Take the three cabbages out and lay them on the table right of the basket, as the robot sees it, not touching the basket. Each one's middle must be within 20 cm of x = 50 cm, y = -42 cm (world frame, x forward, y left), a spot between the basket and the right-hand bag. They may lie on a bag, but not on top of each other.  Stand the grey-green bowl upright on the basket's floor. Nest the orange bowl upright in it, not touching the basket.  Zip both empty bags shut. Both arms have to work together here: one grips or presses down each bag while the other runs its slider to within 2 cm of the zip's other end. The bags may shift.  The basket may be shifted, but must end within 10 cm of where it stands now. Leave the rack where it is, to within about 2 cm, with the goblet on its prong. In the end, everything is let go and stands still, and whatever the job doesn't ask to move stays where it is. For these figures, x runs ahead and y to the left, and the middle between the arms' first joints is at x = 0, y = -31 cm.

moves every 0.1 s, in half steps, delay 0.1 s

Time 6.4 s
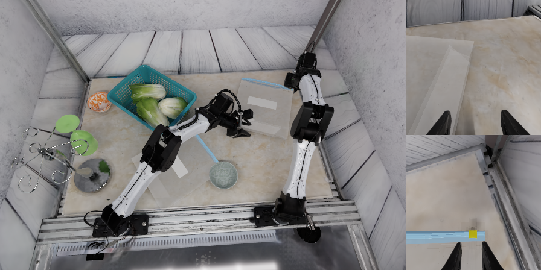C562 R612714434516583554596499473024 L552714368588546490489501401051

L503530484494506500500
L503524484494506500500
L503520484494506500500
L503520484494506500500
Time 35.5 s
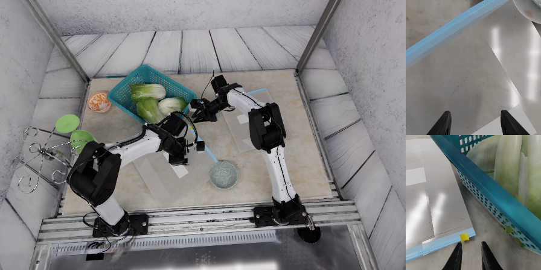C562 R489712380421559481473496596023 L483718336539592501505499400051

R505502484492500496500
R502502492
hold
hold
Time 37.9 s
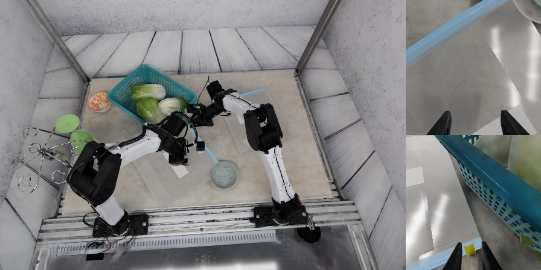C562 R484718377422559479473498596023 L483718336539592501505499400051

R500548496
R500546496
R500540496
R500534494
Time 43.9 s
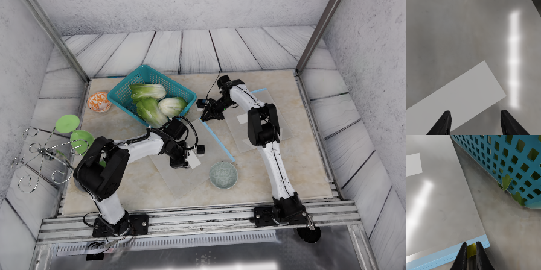C562 R498724388430568479472500596012 L483725335538592500505497400051

R498490502 L442566453482498529500
R498490502 L442566453482498529500
R498490502 L442566453482498529500
R498490502 L442566453482498529500
R498490502 L442566453482498529500
R498492502 L442566453482498529500
R498492502 L442566453482498529500
R498492502 L442566453482498529500
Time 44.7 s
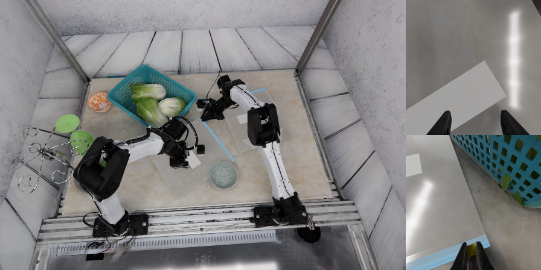C562 R499724388430568479473501596012 L483725335538592500505497400051

R498492502 L442566453480498529500
R498492502 L442566453480498529500
R498492500 L443566451480498529500
R498492500 L443566451480498529500
R498492500 L442566453480498529500
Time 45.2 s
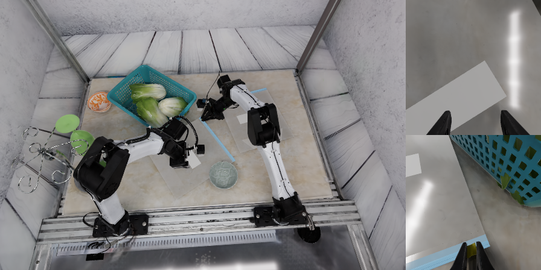C562 R499724388430568480473501596012 L483725335538592500505498400051

R496494500 L443566451480498529500
R496494500 L443566451480498529500
R496494500 L443566451480498529500
R496494500 L443566451480498529500
R496494500 L443566451480498529500
R496494500 L443566451480498529500
R496494500 L443566451480498529500
R496494500 L443566451480498529500
R496494500 L443566451480498529500
R507494484502492500490 L443566451480498529500
R520496467504486496490 L443566451480498529500
R535496444506476492490 L443566451480498529500
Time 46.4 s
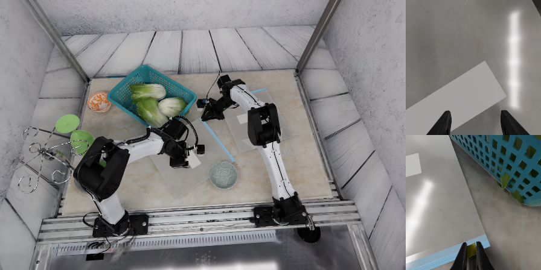C562 R500724387431569480473501596012 L483725335539592500505498400051

R548498425507466488490 L441566451480498529500
R535498440506470492490 L440566453482498529500
R540498434507466490490 L438566453482498531500
R546500424507464490490 L438566453482498531500
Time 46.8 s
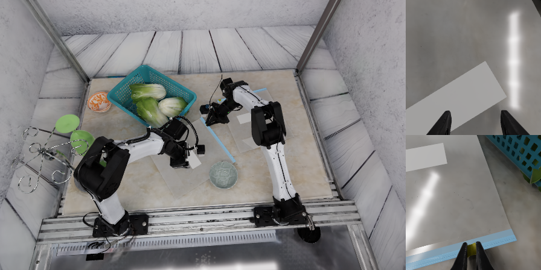C562 R505724380436573476465501594012 L484725335539592499505497400051

R540500434507468490490 L438566453482498531500
R546500428507470490490 L438566453482498531500
R550502425507470488490 L438566453482498531500
R544502436507474490490 L438566453482498531500
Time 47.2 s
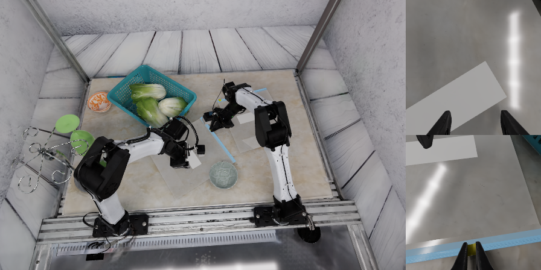C562 R511723370443577471456501590011 L484725335539592499504498400051

R544502436509476488490 L438566453482496531500
R548504431509478488490 L436566454480496531500
R541504442509480490490 L436566454482496531500
R545506440509478488490 L436566454482496531500
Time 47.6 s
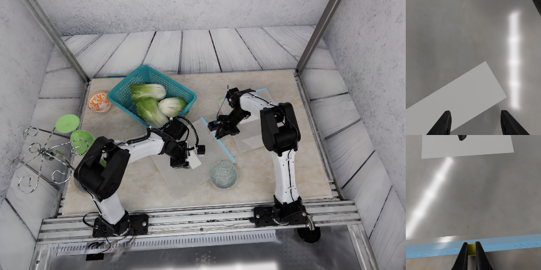C562 R516723361449581471452501588011 L484725335539592499504498400051

R548506436509478488490 L436566454482496531500
R543506446509478490490 L436566454480496531500
R547506442509480488490 L436566452480496531500
R551508439511480487490 L436566452480496531500
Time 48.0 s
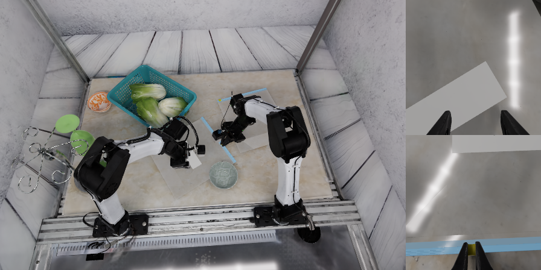C562 R522723353453584471449501586010 L484725335540592499504498400051

R545510446511480489490 L434568452482496531500
R545510450511480487490 L434568454482496533500
R542512456511482487490 L432568454482496533500
R547514452511482487490 L432570454482496533500
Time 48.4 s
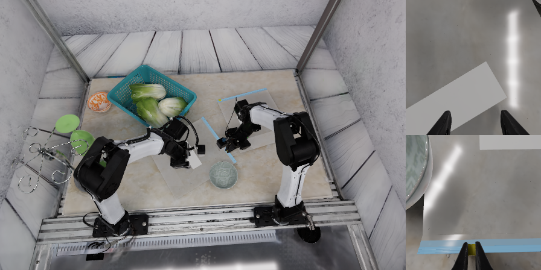C562 R527722344457586473448501585010 L484725335540592499504497400051

R538512468509484488490 L432570454482496533500
R533512476509484488490 L432570454482496533500
R531514480509484488490 L432570454482496533500
R533514478509484488490 L432570454482496533500
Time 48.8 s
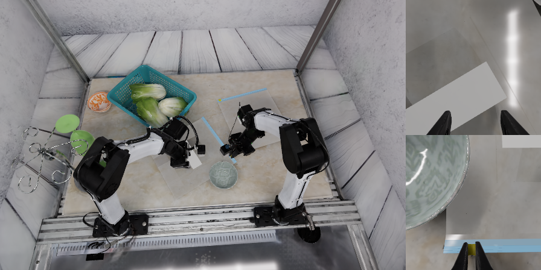C562 R531722339459588474448501585010 L484725335540592499504497400051

R531514480509484488490 L432570454482496533500
R531514484507484488490 L432570454482496533500
R529514486507484488490 L432570454482496533500
R529514486507486488490 L432570454482496533500
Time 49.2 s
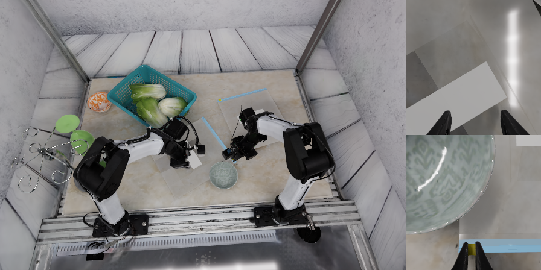C562 R533722335461589476447500585010 L484725335540591499504497400051

R531514484507486488490 L432570454482496533500
R531516486505484488490 L430572454482496535500
R527516489503482488490 L428572456482494535500
R527518491503482488490 L426572456482494537500
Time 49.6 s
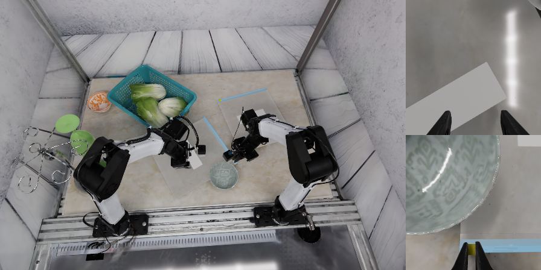C562 R534721334461589478448499586010 L485725335542591499503497400051

R527518491503482488490 L426572456482494537500
R527518491503482488490 L426572456482494537500
R527518491503482488490 L426572456482494537500
R527518491503482488490 L426572456482494537500
R525516491501484490490 L426572456482494537500
R521516489501484490490 L424572456482494537500
R519514489498486492490 L422572456480492537500
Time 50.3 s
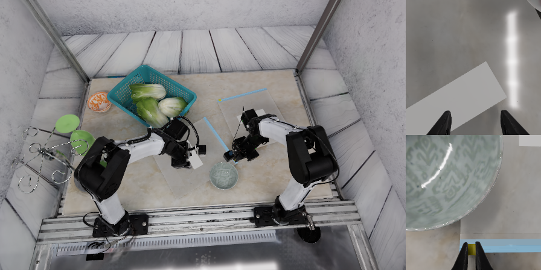C562 R534722335462590479447497585010 L486725335542591499502498400051

R517512487496488492490 L420570456480492539500
R515512485496490492490 L420570454480492539500
R515512485496490492490 L420570456480492539500
R515512485494490492490 L420570454480492539500
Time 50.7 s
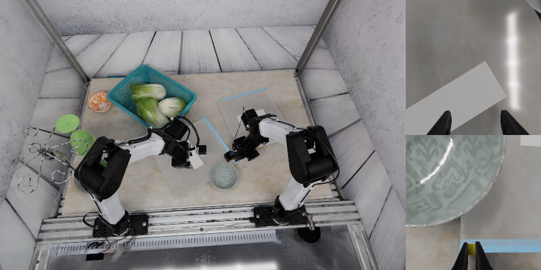C562 R535722335463590480445496584010 L486725335542591499502498400051

R511508489496494494514 L420570456480492539540
R506504492496496496514 L418570453480492539540
R501498490494500500511 L416570461484492541527
R488494503498506506500 L420568466484490539507
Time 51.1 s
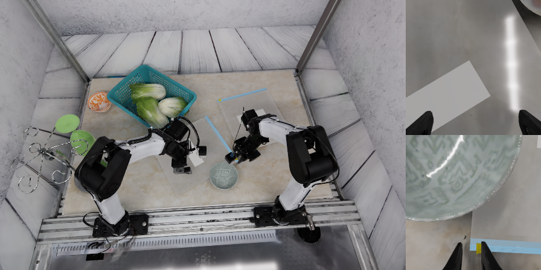C562 R537722334467592478442498582023 L486725333542591497501496400090

R485474511502508508500 L441550477490492528500
R485454511502508506500 L464532490495494518500
R483426513500518506500 L482512501499496510500
R483406517500528504500 L499492510504496500500
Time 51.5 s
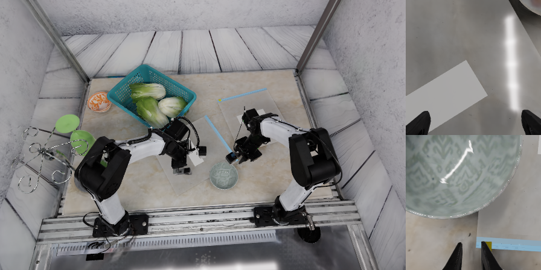C562 R537718333466592479443498582023 L486725333542591497501496400095

R510410509496540504500 L499450512504494500500
R536420498492550502500 L499410512504490502500
R546448493490552501500 L501386514506484502500
R538466492490548499500 L501378512508478500500
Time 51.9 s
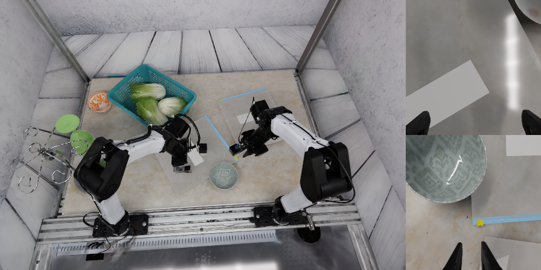C562 R541704335464592488456495590023 L486719335541591498504496400095

R528480494490542499500 L496388506506474502500
R514494495490532501500 L492430496502478506500
R522496499492532502500 L481440509502478506500
R530492500494536502500 L473438527504474506500
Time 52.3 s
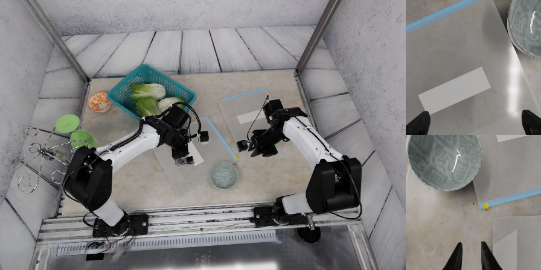C562 R547699333463593492472497596023 L488704338541591505514499401095

R540488500496540502500 L470424544506470504500
R544484500496542502500 L463424562510468503500
R544484498496540502500 L450434569508468502500
R546486499494540502500 L444448571506468504500
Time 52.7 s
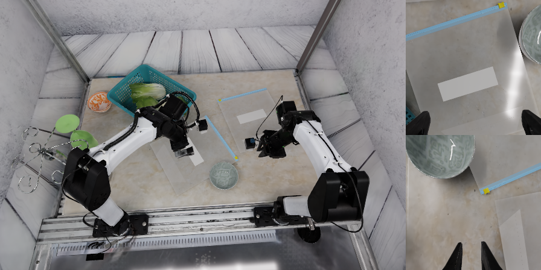C562 R555696332464593499489497599023 L485694345540591512527502404095

R528492500494530504500 L457470548504476506500
R528494502496530504500 L459482550502478506500
R530492504496532504500 L457486554500480506500
R540488504498538502500 L448478573502476506500
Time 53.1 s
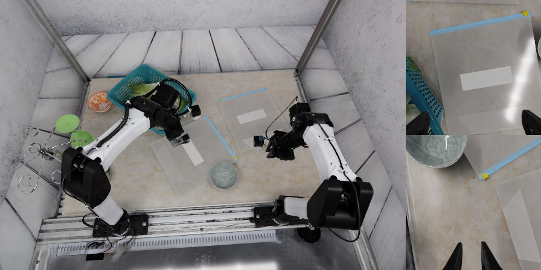C562 R563694330465594502504499600023 L480688354537591519538504408095

R526492505498528502500 L457480558504480504500
R524492507498528502500 L457480554504480504500
R524490509498532502500 L457482554504480504500
R533488512500538502500 L450480573504474504500
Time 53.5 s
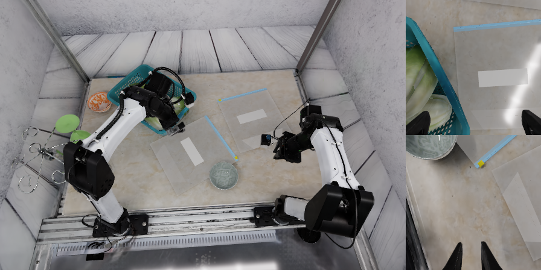C562 R569692328467594505517500599023 L474684364535591524548505412095

R521488515502530502500 L457486558504480504500
R525488515502530502500 L455494556504478506500
R531486516502532502500 L453500560502478506500
R539482518504536502500 L450502571504474504500
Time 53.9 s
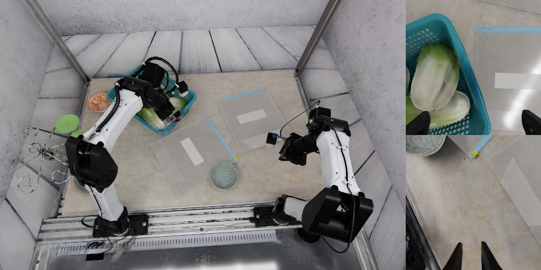C562 R573691327469595508530501595023 L469682374531590529556507418095

R531482520504530502500 L455504560504478504500
R515486523506520502500 L459512546504482504500
R505492524504512502500 L468514540504486504500
R501494524506510502500 L470514542506486502500
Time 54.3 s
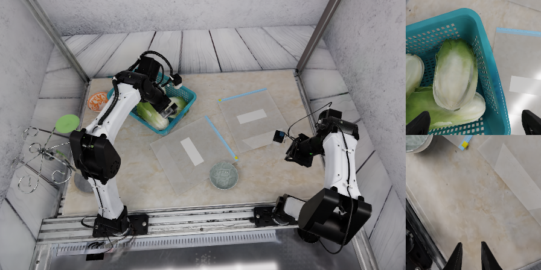C562 R578690326471595511540502592023 L463683382527591532564508423095

R501494526506510504500 L472512545506488502500
R501494526506508504500 L474510541508488502500
R501494526506508504500 L480504537508490502500
R501496526506506504500 L482502533508492502500
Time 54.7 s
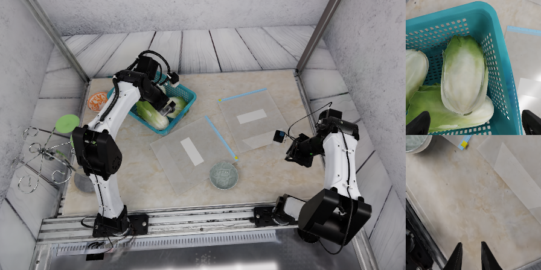C562 R578689326471595512542501591023 L460686385525591532567507426095

R499498522506506504500 L482502533508492502500
R497500518504502504500 L480504535508492502500
R497500512 L478504533508492502500
R498500506 L480502529508492502500
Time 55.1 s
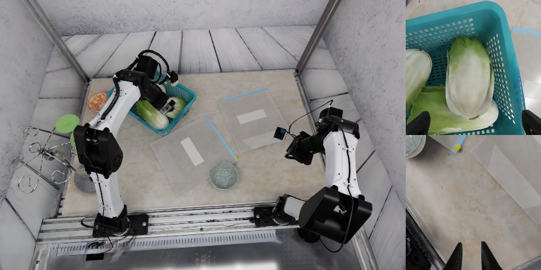C562 R578689328471594514544500590023 L459687388524591533569508428095

L485498525508494502500
L489496521508496502500
L489496519508496502500
L489496519508496502500
